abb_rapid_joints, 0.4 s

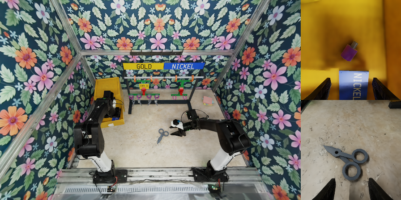R joints 14 99 45 -14 -55 -64, 273 -96 54, 0 84 -54, 100 -1 -2, 52. L joints 3 97 76 -53 1 1, 369 323 114, 26 1 -97, 3 -100 0, 62. Camera -117 68 886, 63 -1 -77, -1 -100 0
T_ROB_R: MoveAbsJ [13.9,99.2,44.9,-14.2,-55.3,-64.0], vmax, fine, tool0;
T_ROB_R: g_MoveTo 52.3;
T_ROB_L: MoveAbsJ [2.7,97.3,76.3,-53.3,0.9,1.0], vmax, fine, tool0;
T_ROB_L: g_MoveTo 62.2;

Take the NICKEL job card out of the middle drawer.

T_ROB_R: g_MoveTo 53.3;
T_ROB_L: MoveAbsJ [2.5,97.9,72.5,-49.0,0.9,0.8], vmax, fine, tool0;
T_ROB_L: g_MoveTo 63.3;
